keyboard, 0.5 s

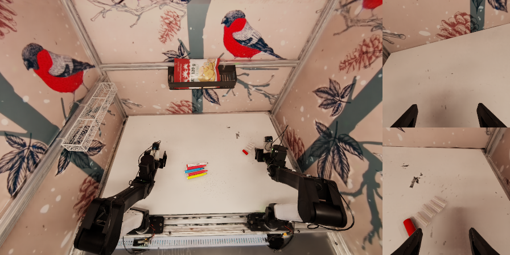R 406 795 484, 5 52 85, 100 -6 -2, 61. L -197 756 449, 6 35 94, 98 17 -12, 70. Camera 881, -1 77 64, 100 1 0

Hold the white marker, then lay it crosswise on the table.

R> a19 f16 w6 k17 q21 l4 x26 L> d82 r3 s14 k11 e24 j6 x17
